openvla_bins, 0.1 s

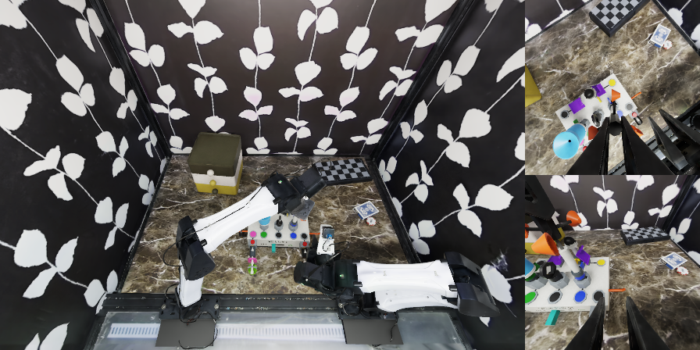R 198 222 760, 5 -48 88, 100 5 -3, 28. L 123 107 739, 27 24 93, 82 46 -35, 16. Camera 886, 1 -63 -77

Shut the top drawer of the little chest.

128 128 128 128 128 128 76 128 129 130 128 128 128 5
